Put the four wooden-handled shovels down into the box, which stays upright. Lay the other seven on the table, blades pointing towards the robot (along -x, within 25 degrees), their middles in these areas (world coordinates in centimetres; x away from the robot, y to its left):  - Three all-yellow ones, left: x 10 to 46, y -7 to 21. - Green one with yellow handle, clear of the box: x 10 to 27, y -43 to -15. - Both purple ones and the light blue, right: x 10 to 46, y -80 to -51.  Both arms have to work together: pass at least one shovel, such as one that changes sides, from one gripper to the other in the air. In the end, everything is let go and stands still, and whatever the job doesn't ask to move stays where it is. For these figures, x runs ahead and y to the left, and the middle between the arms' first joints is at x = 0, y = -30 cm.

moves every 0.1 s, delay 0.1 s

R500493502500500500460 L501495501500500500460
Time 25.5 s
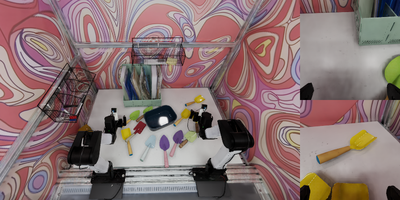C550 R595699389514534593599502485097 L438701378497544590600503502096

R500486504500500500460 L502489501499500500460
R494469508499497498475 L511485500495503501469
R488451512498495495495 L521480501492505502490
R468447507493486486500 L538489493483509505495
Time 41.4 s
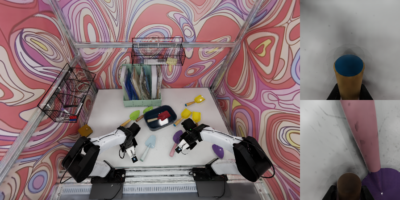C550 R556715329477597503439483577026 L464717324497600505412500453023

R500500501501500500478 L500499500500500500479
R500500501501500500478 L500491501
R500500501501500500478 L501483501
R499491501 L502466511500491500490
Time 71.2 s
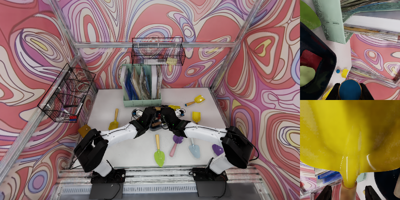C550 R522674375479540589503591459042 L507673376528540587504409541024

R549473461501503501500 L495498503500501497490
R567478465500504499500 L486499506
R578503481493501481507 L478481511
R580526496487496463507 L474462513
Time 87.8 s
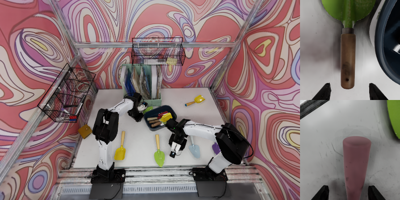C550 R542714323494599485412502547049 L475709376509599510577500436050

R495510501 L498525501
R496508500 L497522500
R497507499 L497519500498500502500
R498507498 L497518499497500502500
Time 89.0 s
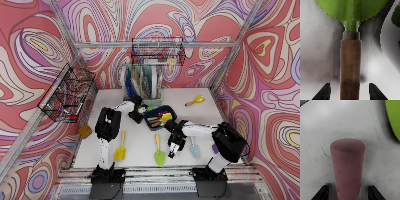C550 R541717324494599486412501548049 L475716377507599510577501436050

hold
R500500500499500500460 L500499500500500499460
R500500500499500500460 L500499500500500499460
R500500500499500500470 L501499500500500499470
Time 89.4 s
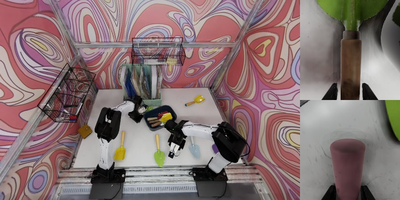C550 R541717324494599486412501548026 L475716377507599510577501436026

R500500500499500500480 L501499500500500499481
R500500500499500500480 L501499500500500499481
R500500500499500500480 L501499500500500499481
R499492500 L495494499
R498484501 L488489499
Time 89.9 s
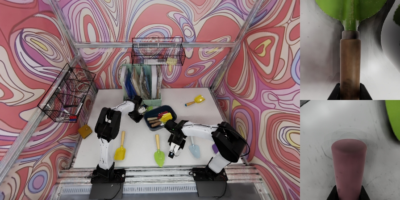C550 R541717323494599485412501548021 L475716377507599510577501436021

R502466507500508500490 L476471498
R505450515502516499490 L465452497
R518447526503535498490 L477427493501503500490
R529451533503550496490 L495407491502506499490
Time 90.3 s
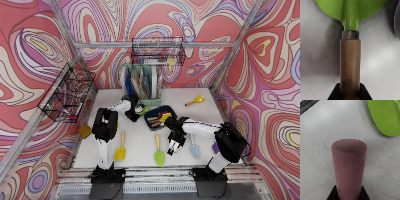C550 R540709326492599485416502555021 L468711376507600507577499436021

R541467535502562494490 L532429481502518499490
R545477535501567493490 L558460465500527500490
R546484535502569493490 L571493469496530501490
R547485537504570494490 L572506487496527501490
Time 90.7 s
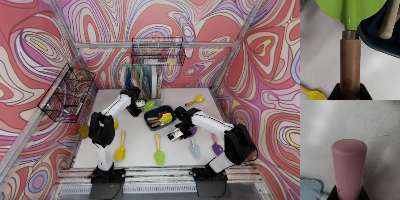C550 R552701337489599490462505592021 L478692372509599510564502423021

R548486536506570495490 L556508507498519500490
R550486536507571495490 L543508514500513500490
R552488535508571495490 L527503508500508500490
R554490534508571496490 L518498504500505500490
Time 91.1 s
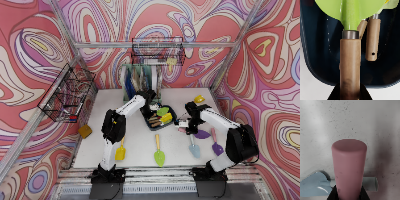C550 R567700346490599495532508595021 L497696372510599505546500411021

R556494533509571496490 L509503501
R558498531510571496490 L504510501
R557508526510568496490 L501522500
R556519521509565496490 L500532500
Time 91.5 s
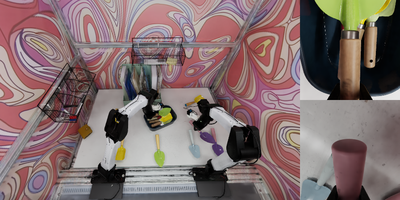C550 R584701353493600503586504551021 L499698373510599505543500410021

R544529515508550496490 L500532501
R533534515508537496490 L502527505
R520529514508522496490 L504518507502500498490
R514522515509513496490 L504512506502500498490
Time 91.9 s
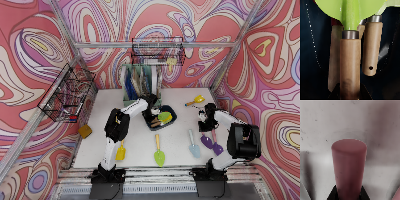C550 R595711352496600505600503505021 L498707371508600503543499410021

R511511516509507495490 L504507505
R510505515508504495490 L503504503
R510501513507503495490 L502503502500500499521
R510499510506503495490 L501503501500500499521
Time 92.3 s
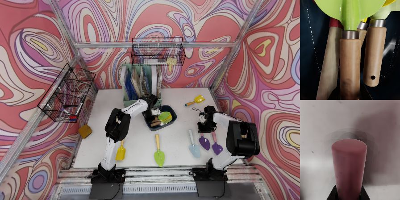C550 R596717354497600508600503499021 L499709372510599505543500410022

R509498508505502495521 L501495501500500500518
R509497507504502495521 L501487501
R509489508504502495518 L501471501
R509481509504502495500 L501456501
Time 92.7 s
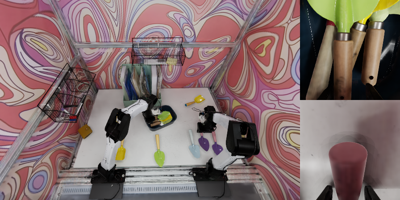C550 R596717354497600509600503498040 L499708372510599505543500410040

R509462517505505495500 L500452500
R510443525506508494500 L497454496
R512439548508519491500 L495466493
R513445563508529488500 L494476491497500502500
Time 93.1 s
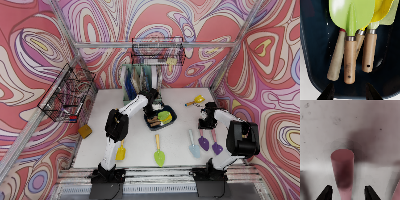C550 R598708360501599512600500493040 L501695375512599507543502410040

R510465575509537487508 L494487492497500502500
R508483577509543487508 L496491493
R505494578513547487500 L498491496
R503496581519550487500 L499491499
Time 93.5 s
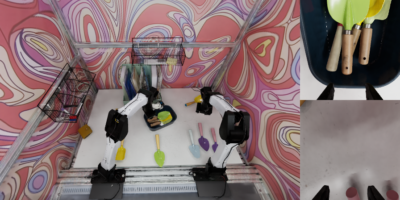C550 R598698386515597519593493463048 L499693373510599505543500410040

R499498577523549488500 L500491500
R496500571526547489500 L500491500
R497500554524541491500 L500493500
R498499542523535492500 L499496499
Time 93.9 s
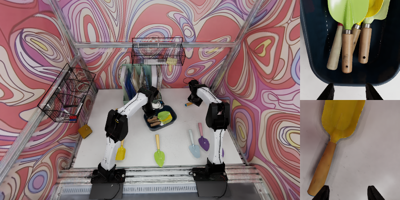C550 R594701411533591526568496427048 L499692373510599505543500410040

R503496526517526493500 L500497499
R506492518514519494500 L500497500
R508490510509512494500 L500497501
R508489506507508495500 L500497501
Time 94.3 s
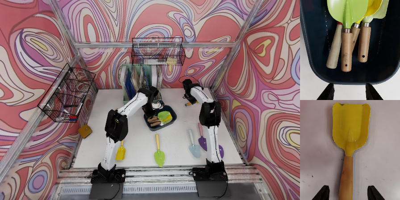C550 R591704419542586530550506413048 L499691372509599504543500410040

R507490505505505495500 L501498500
R506492505504504495500 L501498500
R505492505504503495500
R505492505504502495500
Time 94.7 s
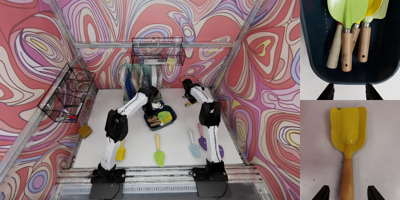C550 R592703420543585530546507412048 L499691373510599504543500410040

R504493504503501496500
R502495504502501497500
R501496504
R500498503
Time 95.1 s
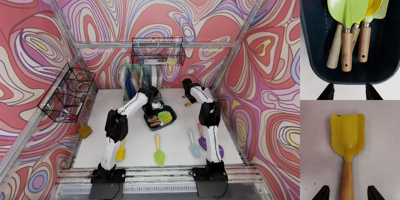C550 R593702420547583531545508411048 L499691373510599504543500410040

R500501500
R500502499
R500502499
R500502499
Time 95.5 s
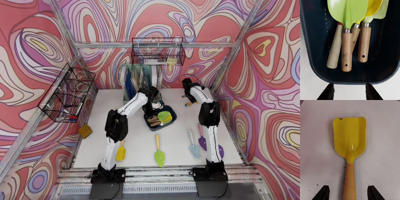C550 R593701421548582531545508411048 L499691373510599504543500410040

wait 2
R499509500498499500500
R498517501496498500500
R498530501494498500500
R497537502493498500500
R498535501493498500500
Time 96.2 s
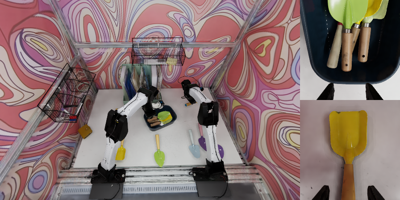C550 R593707421548583528545504411048 L499691373510599505543500410041

R498529502495498500500
R498516501497498501500
R498507502
R497501503
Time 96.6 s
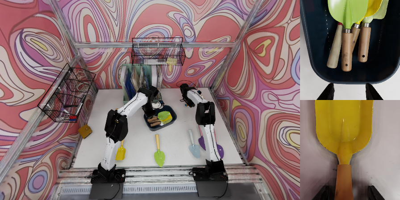C550 R593717420549584523545498411048 L499691373510599505543500410041

R497501503
R498501503
R498501502
R497501502
R497501502
R498501501
R498501501
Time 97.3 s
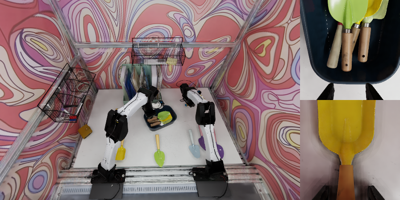C550 R593717421549584524546498411048 L499691373510599505543500410041

hold
hold
hold
R500500499500500500460 L492497501501497499500
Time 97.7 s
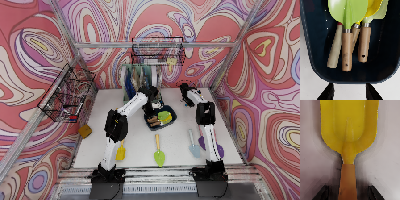C550 R593717421548584524546499411048 L499691373510599505543500410041

R500500499500500500460 L484493501501493499500
R500500499500500500472 L463487498503483498500
R501500499499500500479 L445483497504474498500
R500500499499500500479 L426482490505464497500
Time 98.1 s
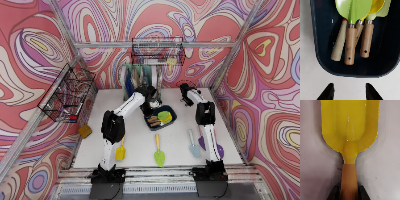C550 R593717421548584524547499412022 L494687372511599508550501413041

R500500499499500500479 L418481488507457496500
R500492500501500500490 L416489478508453496500
R500484501502500500490 L418495473509451495500
R498463502506500500490 L427505468508452495500
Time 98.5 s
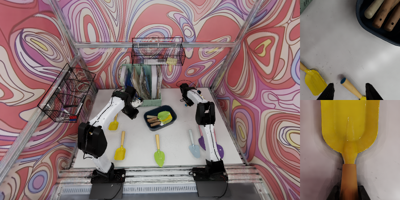C550 R593717421548584524547499412022 L467679364510597520581504442041

R495443502509499500490 L434511468508454495500
R477423498512494500490 L449515473507461496500
R460407494514489500490 L460518478506467497500
R439414484512482500490 L474515488504477498500
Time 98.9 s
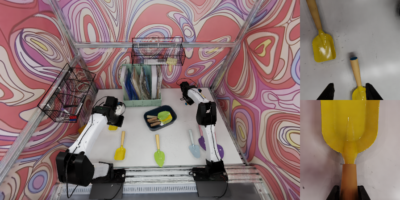C550 R590709421546584528549502413022 L447680351504595532598502482041

R427429477509478500490 L483513495502484499500
R424453467504475499490 L490510501501490500500
R425467464503474499490 L493510502500494500500
R428474460502473500490 L494510501499496501500
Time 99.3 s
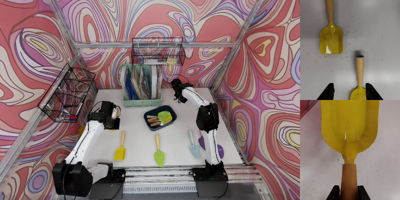C550 R566691411537583543569506428022 L443681348501593536600500497041

R429473458503473501490 L495509501499496501500
R430470456504472502490 L496509501498497501500
R430471454505471502490 L496510500498497501500
R432473450505470502490 L496508500498498501500
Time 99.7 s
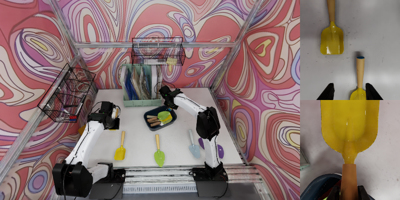C550 R542690395524584548588501452022 L443682348501593537600499499041

R433476448504470502490 L497507500
R435477446504469502490 L498504501
R436478445504469502490 L499503501
R439479441503468502490
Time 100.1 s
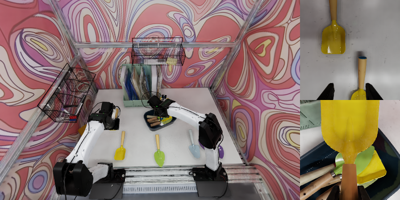C550 R520688375509585552599499485022 L442683348500593536600500500041

R439478440503468503490
R442483437503468503490
R443487436503468503490
R449504440503470503490
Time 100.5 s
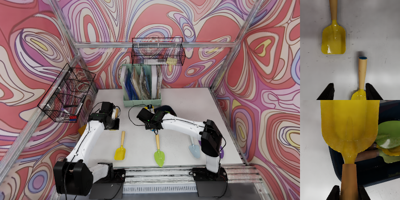C550 R501688353492586550598497521022 L442684349499593536600500501041

R452519445503472504490
R467538464503481505490
R475548482503489507490
R482547498503495508490
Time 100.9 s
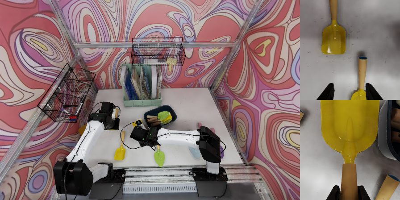C550 R491699334481587545587494548022 L442684349499593536600500501041

R486542505503499508490
R486526506504499509490
R486514506504500510490
R486504506504500509490
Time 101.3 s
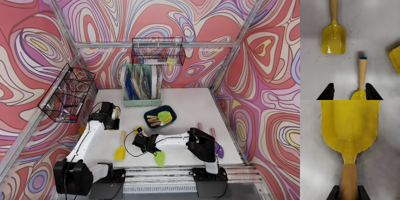C550 R492715332480588544586494551022 L442684349499593536600500501041

R487501506503501508490
R489498505502501506490
R491498504502501505490
R493497504502501504519
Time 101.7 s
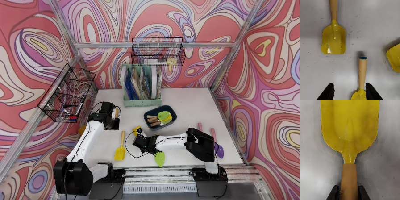C550 R490717333477586545586496551022 L442684349499593536600500501041

R494497504502501504519
R493489504501501503517
R493481504501501503500
R496460507 L504501499499505501508
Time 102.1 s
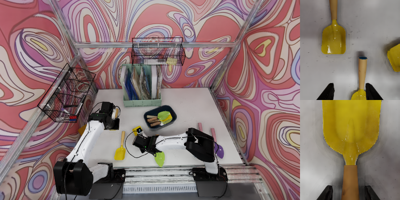C550 R489717333476586545586497551039 L442684349499593536600500501041

R498440510 L507502499498511503508
R517427524500504502500 L517505500496525506505
R537421536499507501500 L525507500494537509500
R561434544498509498500 L534508499494551511500
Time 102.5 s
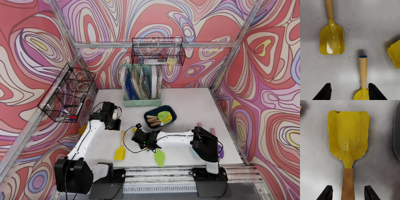C550 R490704337476585546587498549040 L443686348500595532599504489048

R574449544496510496500 L539506499494560512500
R582464536495509495500 L542504498495567511500
R585472529494508495500 L543505496495570510500
R588480520494508495500 L543507492495572509500
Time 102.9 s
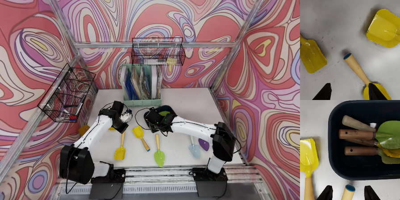C550 R512688354484587547594498535040 L454690348504597522577511437048

R589484515493508497500 L543508489495573507500
R590489506493508498500 L543508486494574506500
R590491501494508499500 L543508484494574504500
R588493490494508500500 L542508481494573502500
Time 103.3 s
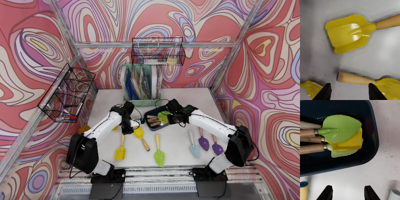C550 R543684362494590543598496521040 L466694346507599510516509402048

R585493484495508501500 L540508478494573501500
R576495476495508502500 L536508477493568500500
R568497472496507503500 L533507476493564499500
R551499471497504503500 L527505478493553498500
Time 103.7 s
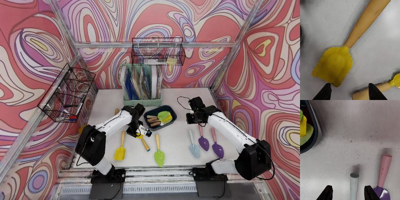C550 R573683359501592539600497505040 L478699342507600499449502414048

R538500473497503503500 L521503480494544497500
R520500480 L514500484494531497500
R510499486 L510499487495522498500
R503498491 L507497489495514499500
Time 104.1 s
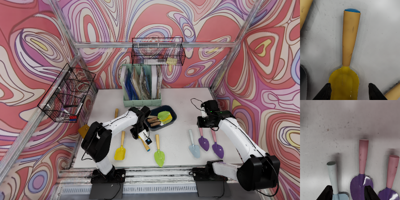C550 R586684352502593536600498499040 L484701339506600493419500441048

R500497494 L505497490496509499500
R499496496 L504496491496505499500
R499496496 L504496491496503499500
R499496496 L504496491496503499500
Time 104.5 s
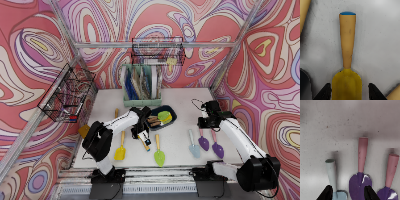C550 R587684351501594535600499501040 L485701338505600492415500447048

R499496496 L504496491496503499500
R499497497 L503497493496502499500
R500499498 L502498495
L500500497
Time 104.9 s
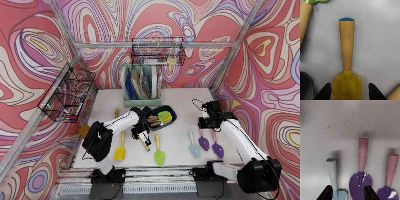C550 R587683350500593536600500501040 L486700337506599490414500449048

hold
hold
hold
hold
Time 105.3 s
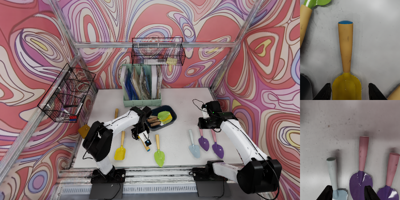C550 R587684350500593536600500501040 L486700336506599488414499449048

L504504497
L508508494
L513519489
L515530487
L511538492
L508539500501496499500
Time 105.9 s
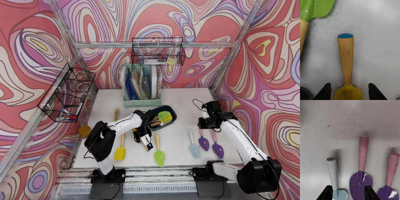C550 R587684350500593536600500501040 L489706331505599486412497452048

L505532507502496498500
L503525509503497497500
L502517508503497497500
L500512507502497498500
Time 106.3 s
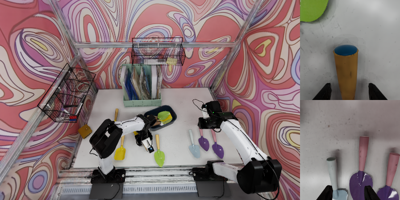C550 R587684350500593536600500501040 L490715331504599486413497452048

L500508506502497498500
L499506504501498499500
L498505503
L498504502
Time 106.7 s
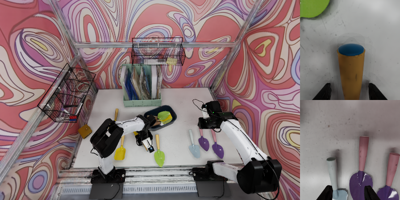C550 R587684350500593536600500501040 L491717332506599487413499451048

L498504502
L498504502
L497504501
L498503501
hold
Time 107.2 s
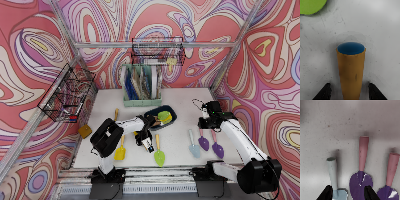C550 R587684350500593536600500501040 L490717332506599487413499450048

hold
hold
hold
L500499500500499500460
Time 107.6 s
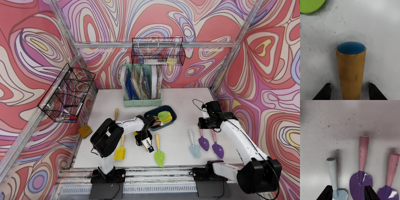C550 R587684350500593536600500501040 L490718333506599487413499450048

L500499500500499500460
L500499500500499500471
L500499500500500500480
L500499500500500500480
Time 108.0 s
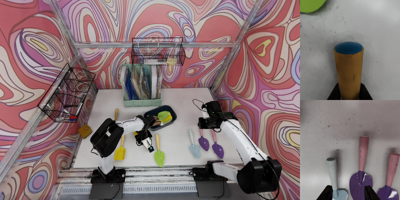C550 R587684350500593536600500501040 L490718333506599487414499449022

L500499500500500500480
L500492500
L501484501
L496467506500494500490
L491450511501487500490
L472447520503469500490
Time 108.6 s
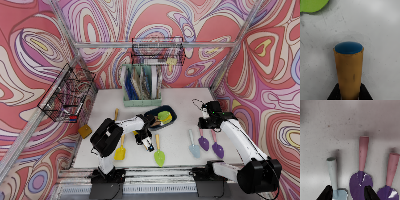C550 R587684350500593536600500501040 L490715333506599486415498447022

L455450523502454502490
L441466521500443503490
L438478518499438504490
L439487514500437504490
